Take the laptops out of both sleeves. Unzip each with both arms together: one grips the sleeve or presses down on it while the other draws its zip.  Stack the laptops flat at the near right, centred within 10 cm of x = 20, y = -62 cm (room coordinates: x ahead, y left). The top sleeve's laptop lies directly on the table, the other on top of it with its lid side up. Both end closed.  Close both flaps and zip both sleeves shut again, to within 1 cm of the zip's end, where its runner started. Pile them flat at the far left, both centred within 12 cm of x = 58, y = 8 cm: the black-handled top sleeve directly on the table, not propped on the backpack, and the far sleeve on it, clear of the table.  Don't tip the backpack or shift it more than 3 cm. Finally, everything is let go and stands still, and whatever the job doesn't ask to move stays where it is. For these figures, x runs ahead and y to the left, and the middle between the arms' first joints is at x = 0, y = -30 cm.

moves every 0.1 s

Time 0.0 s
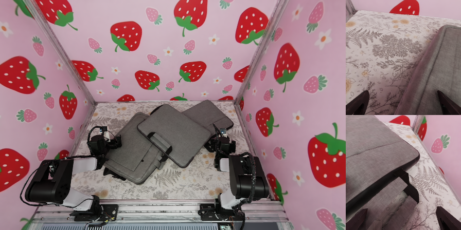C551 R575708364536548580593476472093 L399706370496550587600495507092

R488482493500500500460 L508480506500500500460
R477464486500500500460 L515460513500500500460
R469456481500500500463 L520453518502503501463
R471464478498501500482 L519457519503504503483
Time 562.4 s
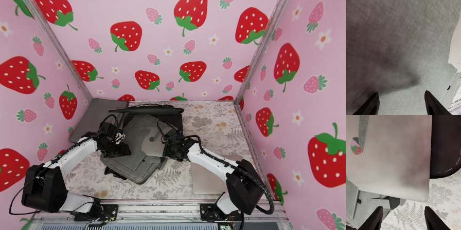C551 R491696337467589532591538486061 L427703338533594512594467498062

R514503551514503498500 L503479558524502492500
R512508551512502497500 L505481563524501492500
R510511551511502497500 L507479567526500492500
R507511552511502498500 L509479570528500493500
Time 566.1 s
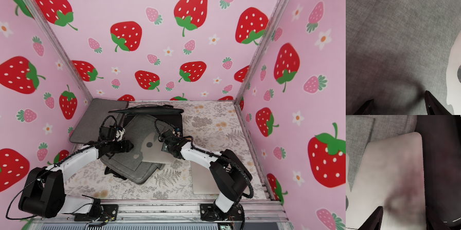C551 R490705351479584549594532485061 L428705351532584543594467494062

R487491502502498506500 L514493499501505494500
R487492502502498506500 L514493500501504494500
R488492502502498506500 L513493500501504494500
R488492503502498506500 L513493500501504494500
R488492502502498506500 L513493500501504494500
R488492502502498506500 L513493500501504494500
R488492502502498506500 L513493500501504494500
R488492502502498506500 L513493501501504494500
R488492503502498506500 L513493501501504494500
R488492502502498506500 L513493501501504494500
R488492502502498506500 L513493501501504494500
R493493501502496506500 L508493500501503494500
R497494498502495506500 L501493500501502494500
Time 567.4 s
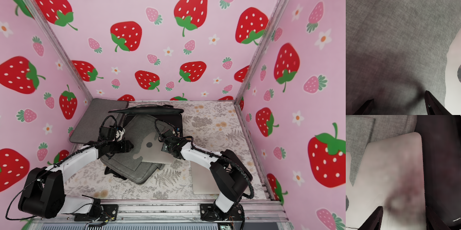C551 R490705350478584549593533486061 L428705351532584543594467494062

R504492498501495505500 L494491501501502494500
R511491500501496504500 L488490502501502494500
R513485501502498502500 L488484501503502496500
R515482500 L487478501504501499500
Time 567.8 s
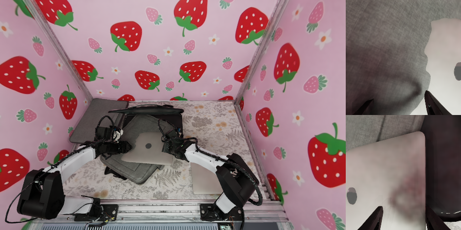C551 R489700348468582548591541491061 L427705347539584537591460495062

R514487486500500497500 L487477491503501502500
R515495472496500495500 L488477485503502503500
R515504471494500493500 L489479490505502503500
R515514467491500492500 L490486491505502503500
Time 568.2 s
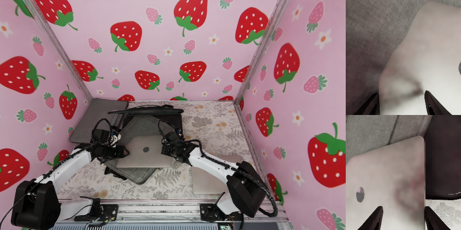C551 R488695342463580547589545494061 L425703338539587530592460496062

R515521466490501492500 L491491493505503502500
R515527475491501492500 L493497502508502502500
R515528487494502492500 L495500513510502501500
R510522500497504493500 L501499521512501501500
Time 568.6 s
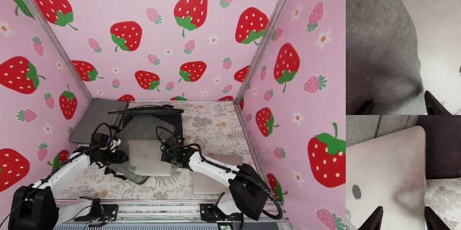C551 R488699333463584540590543494061 L425705331540589523592460496062

R505518506499504493500 L505498524513500501500
R500514507499504493500 L508495525513499502500
R495509508500503495500 L513493525512499501500
R490501509501503497500 L515491524511499500500
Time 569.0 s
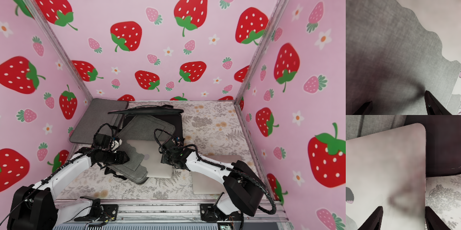C551 R488704332469587537592537491061 L426706331536590525593464496062

R486492512503502499500 L518488523511500498500
R485490511503502500500 L516487521510500496500
R485489510503501502500 L515486519510501494500
R483488504504501503500 L514485512510501493500
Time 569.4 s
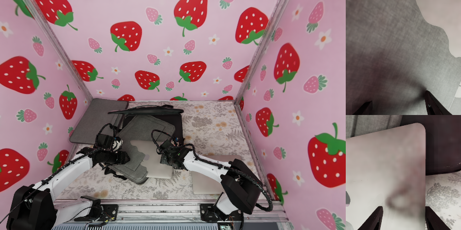C551 R488705331473589537594533489061 L426706331532591526595468496062

R481487500504500504500 L512485504510502493500
R479487493504500505500 L509486493509502493500
R477486489504500506500 L507486486508502493500
R476485484504501507500 L506486481507502493500
